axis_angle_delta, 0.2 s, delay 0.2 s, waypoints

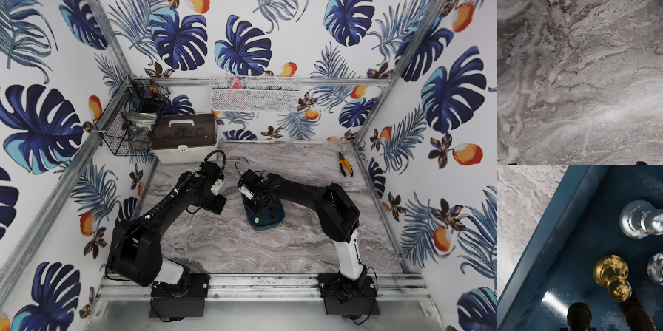R 300 28 53, 16 15 -98, 68 -73 0, 13. L 267 201 126, 18 -7 -98, -36 -93 0, 72. Camera -127 58 887, 62 0 -78, 0 -100 0

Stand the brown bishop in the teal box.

right position: -0.2 -0.2 -1.7; rotation: -0.67 0.61 0.42 1.6; gripper: 1.0
left position: 0.1 0.0 0.0; rotation: -0.02 -0.74 -0.68 0.4; gripper: 7.2
